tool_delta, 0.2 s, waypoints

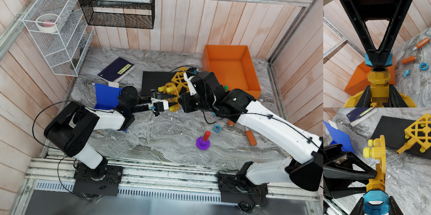R 93 640 427, -44 71 55, 89 25 39, 31. L 59 676 449, 98 -2 17, 15 67 -73, 22. Camera 894, 1 85 52, 100 -1 0

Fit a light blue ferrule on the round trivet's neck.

R500499509500500500495 L500500499500500501478
